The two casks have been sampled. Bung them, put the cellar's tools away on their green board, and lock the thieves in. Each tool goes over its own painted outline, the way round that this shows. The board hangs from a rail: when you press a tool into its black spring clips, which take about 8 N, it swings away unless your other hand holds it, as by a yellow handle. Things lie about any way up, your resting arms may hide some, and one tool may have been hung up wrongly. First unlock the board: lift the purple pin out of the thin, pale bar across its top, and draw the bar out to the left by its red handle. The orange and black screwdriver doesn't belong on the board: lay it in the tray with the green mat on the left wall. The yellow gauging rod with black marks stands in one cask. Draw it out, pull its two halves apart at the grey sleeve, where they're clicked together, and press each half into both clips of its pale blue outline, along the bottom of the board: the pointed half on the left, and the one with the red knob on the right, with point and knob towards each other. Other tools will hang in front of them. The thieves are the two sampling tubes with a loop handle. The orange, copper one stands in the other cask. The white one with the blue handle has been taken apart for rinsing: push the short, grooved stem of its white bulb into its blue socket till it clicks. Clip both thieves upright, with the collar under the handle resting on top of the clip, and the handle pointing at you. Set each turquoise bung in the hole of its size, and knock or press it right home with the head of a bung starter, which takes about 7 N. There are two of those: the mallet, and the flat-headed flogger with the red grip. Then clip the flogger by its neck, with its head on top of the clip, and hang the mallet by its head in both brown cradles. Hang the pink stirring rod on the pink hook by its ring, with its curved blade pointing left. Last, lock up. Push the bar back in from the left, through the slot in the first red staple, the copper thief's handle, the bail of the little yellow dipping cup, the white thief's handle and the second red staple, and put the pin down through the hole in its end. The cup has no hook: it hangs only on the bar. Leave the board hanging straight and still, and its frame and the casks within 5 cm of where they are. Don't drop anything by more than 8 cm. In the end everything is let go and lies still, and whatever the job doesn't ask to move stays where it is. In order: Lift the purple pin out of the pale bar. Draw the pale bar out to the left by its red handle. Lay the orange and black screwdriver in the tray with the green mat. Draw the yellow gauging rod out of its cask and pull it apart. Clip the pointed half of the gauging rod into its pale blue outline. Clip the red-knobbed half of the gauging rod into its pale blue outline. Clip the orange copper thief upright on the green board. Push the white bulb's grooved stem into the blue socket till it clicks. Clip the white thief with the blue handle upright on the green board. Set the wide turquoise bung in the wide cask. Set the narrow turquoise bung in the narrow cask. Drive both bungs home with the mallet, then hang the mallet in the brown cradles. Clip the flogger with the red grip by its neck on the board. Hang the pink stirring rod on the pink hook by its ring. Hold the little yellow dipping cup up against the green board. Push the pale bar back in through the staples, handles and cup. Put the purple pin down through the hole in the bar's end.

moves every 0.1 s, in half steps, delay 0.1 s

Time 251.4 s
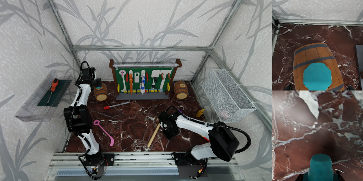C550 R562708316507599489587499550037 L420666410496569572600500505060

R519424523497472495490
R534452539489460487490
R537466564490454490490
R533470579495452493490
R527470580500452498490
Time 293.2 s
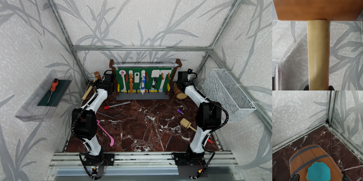C550 R606665419551550570581500441049 L416655392416531544531595492019

L480514489504488511490
L482506490506488508490
L484504488506490508490
L482508488506490508490
L484512488505490507490
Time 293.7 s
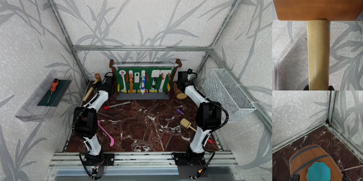C550 R606665419551550570581500441049 L415659393415529544528596492019

L484508488505490505490
L484502488505490505490
L485498486505490505490
L485496486505490505490
L485496486505490505490
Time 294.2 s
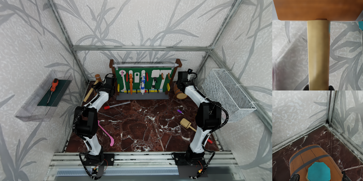C550 R606665419551550570581500441049 L415661393415528544528596493019

L483496486505490505490
L483496486505490505490
L487496487503492505490
L490492491503494503490
L495492495
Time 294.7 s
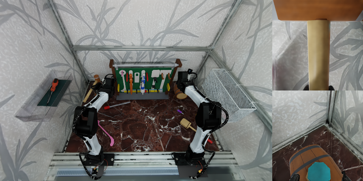C550 R606665419551550570581500441049 L414661392413526541526596494019

L498494498
L500496498
hold
hold
hold
hold
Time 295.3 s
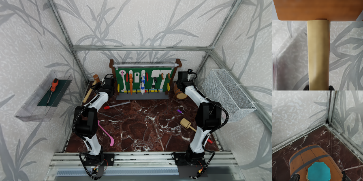C550 R606665419551550570581500441049 L413661391412525540526597495019

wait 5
L500508498
L500518498
L500528498
L502530500
L501532504
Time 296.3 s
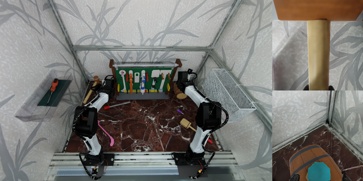C550 R606665419551550570581500441049 L413664390412526540526596494019

L501534506
L503542505494502499490
L504550501486506499490
L504562499476508499490
L507574497469510499490
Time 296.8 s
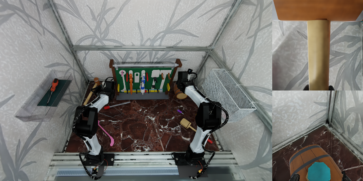C550 R606665419551550570581500441049 L413668389412526540526596494019

L506562501471508500490
L506574499466510498490
L507584497459512499490
L507592495455512498490
L507592495455512500490
L508598494451514499490
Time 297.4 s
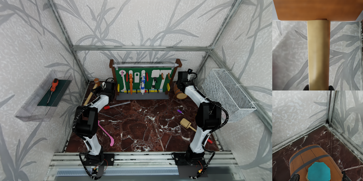C550 R606665419551550570581500441049 L413669389412526540526596494019

L508602492447514498490
L510608490445516500490
L510614490441516499490
L511620488439516498490
L511620488437518498490
L509612488439516498490
L509610488441518499490
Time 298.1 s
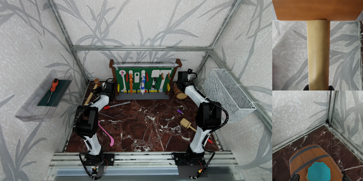C550 R606665419551550570581500441049 L413670389412526539526596494019

L509610488441518499490
L509610488441518499490
L511608488439518498490
L511608488439518498490
L509608488439518498490
L509608488439518498490
R503508478491490496492 L508586492451514499490
R503514458479478491492 L507562497461512499490
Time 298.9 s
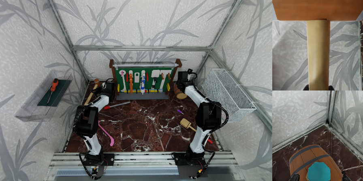C550 R606666419551550570581499441047 L413670389412526539526596494019

R506524430470468489495 L506540501474508498490
R505514413468462489500 L505518505484506498490
R511496433479472491500 L506520508484506498490
R511500433479472491500 L504502509492504498490
R507514426475468492500 L503484513502502498490
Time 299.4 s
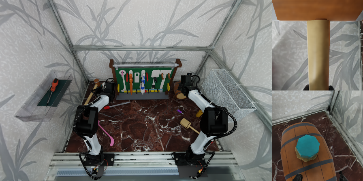C550 R606669408543558569589486457043 L413670389412526539526596494019

R507526426473472492500 L503478515506502499490
R508522422473472492500 L503450515513502499490
R506518419475470492500 L504420517517502498490
R505524413473470492500 L502398517521502497490
R509524406473470492500 L503392513519500496490
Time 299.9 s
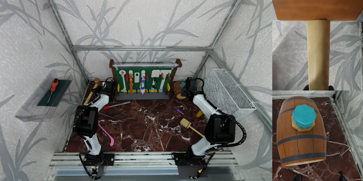C550 R607673393534568566594475477043 L413666391412526540526596494019

R506526403473470492500 L501400506515500497490
R506530403473470494500 L502412502511500498490
R504530400471470493500 L501432496506500499490
R504530400471468493500 L500446492502500498490
R503534398469468493500 L500452492502500498490
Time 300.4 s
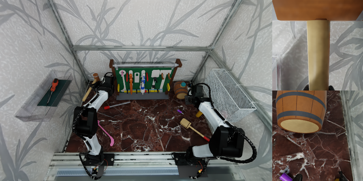C550 R609676379528574561595469494043 L413658392412526540526596494019

R502536394469468493500 L499454494506500499490
R500536393467468492500 L501454496511500498490
R500538391467470492500 L500454498513500497490
R500538391466468494500 L500454500515500497490
R499542387464468494500 L502452500517500498490
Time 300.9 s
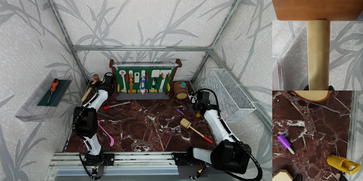C550 R610679361524581554592463515043 L413658391412528538525596488019

R498542391464468496500 L500456500517500498490
R494544390462466495500 L500468500513500499490
R495546388462464495500 L502484502509500498490
R494544400464468496500 L501498506
R494548400462464495500 L501504504
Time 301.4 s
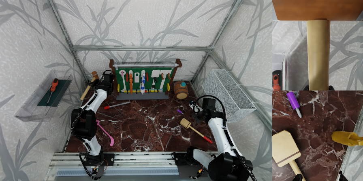C550 R613682344521588543585462536043 L413651390412526540526596495019

R492550408460464497500 L501506504
R492548418463470500500 L501506504
R489552432463468500500 L501506504
R491552442466468498500 L502506502
R492552447466470498500 L502506502
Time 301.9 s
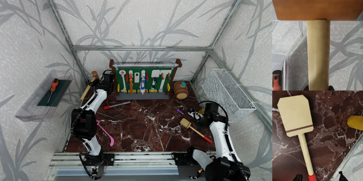C550 R613688333519593531573466559043 L413651391412526540526596496019

R495550458471480500500 L502506502
R497546467479488501500 L502506502
R498544473483494502500 L502506502
R501538478487496501500 L500506502
R502536482489496502500 L500506502
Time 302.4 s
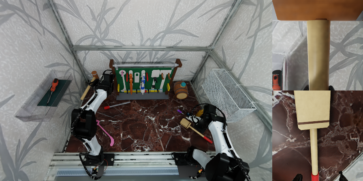C550 R613693330518595524567470568043 L413651391412526541527596497019

R502536482489498502500 L500506502
R500534482489498502500 L500506502
R498528481489500502500 L500504502
R497522479491500502500
R497520477491500504500
